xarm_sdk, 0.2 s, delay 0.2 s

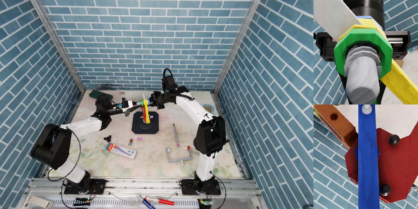R 385 -17 242, 17 78 -60, -81 -24 -54, 14. L 351 25 274, 25 -97 0, -81 -21 -54, 13. Camera -151 -63 861, 65 -1 -76, 0 -100 1
right.set_servo_cartesian([384.9, -16.6, 242.1, -138.0, 36.1, -45.3])
right.set_gripper_position(125)
left.set_servo_cartesian([351.1, 24.5, 274.4, -89.5, -57.0, -165.8])
left.set_gripper_position(123)

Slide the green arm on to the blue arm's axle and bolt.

right.set_servo_cartesian([383.8, -13.8, 241.1, -137.8, 36.0, -45.2])
right.set_gripper_position(0)
left.set_servo_cartesian([352.1, 21.3, 274.4, -89.5, -57.1, -165.8])
left.set_gripper_position(0)
